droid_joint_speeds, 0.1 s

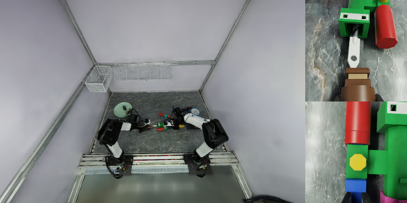R joints 23 95 53 -39 -27 -71, 251 -116 37, -3 48 -88, 100 9 2, 12. L joints -18 100 35 9 48 47, 265 83 19, 9 -83 -55, -99 -15 6, 31. Camera -108 38 889, 62 0 -78, -2 -100 -1

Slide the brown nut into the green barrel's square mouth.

[-0.03, 0.00, -0.02, 0.01, -0.01, -0.01, 1.00, -0.13, 0.00, 0.03, 0.10, -0.13, -0.19, 1.00]
